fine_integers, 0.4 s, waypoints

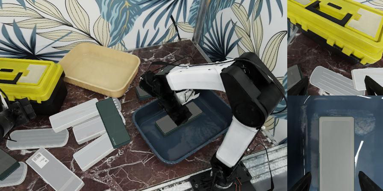R 253 -254 52, 9 -40 -91, -97 -25 1, 79. L 338 285 176, 79 9 -61, 16 -98 7, 95. Camera -134 10 704, 61 -20 -77, -30 -95 1
25307,-25392,5237,22411,-17425,4745,7923,33844,28534,17589,-27995,-2721,-13775,9520

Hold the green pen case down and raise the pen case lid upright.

28799,-25589,14184,22362,-17414,4862,8004,33852,28538,17611,-27989,-2721,-13784,9520
